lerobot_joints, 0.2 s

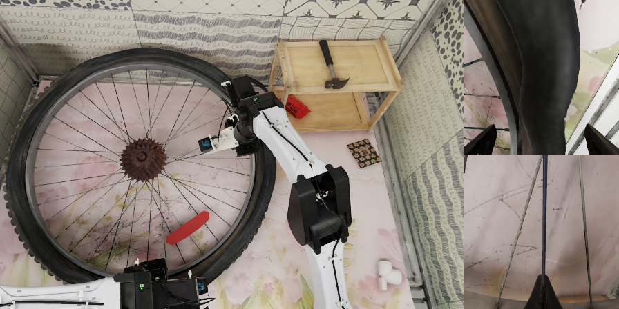R joints 24 132 120 -64 -4 -88, 462 -91 92, 19 16 -97, 91 33 23, 3. L joints -78 85 49 -53 -15 0, 88 84 57, 23 4 -97, -95 -20 -23, 92. Camera 5 -56 881, 48 -3 -88, 2 -100 4
{"right_j1.pos": 24.3, "right_j2.pos": 131.6, "right_j3.pos": 119.8, "right_j4.pos": -63.6, "right_j5.pos": -3.9, "right_j6.pos": -87.7, "right_grip.pos": 3, "left_j1.pos": -78.1, "left_j2.pos": 85.5, "left_j3.pos": 48.9, "left_j4.pos": -52.9, "left_j5.pos": -15.2, "left_j6.pos": 0.3, "left_grip.pos": 99}

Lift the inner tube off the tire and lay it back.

{"right_j1.pos": 24.6, "right_j2.pos": 132.4, "right_j3.pos": 121.9, "right_j4.pos": -65.6, "right_j5.pos": -4.9, "right_j6.pos": -87.9, "right_grip.pos": 0, "left_j1.pos": -78.3, "left_j2.pos": 84.8, "left_j3.pos": 49.2, "left_j4.pos": -51.6, "left_j5.pos": -15.4, "left_j6.pos": 1.2, "left_grip.pos": 100}
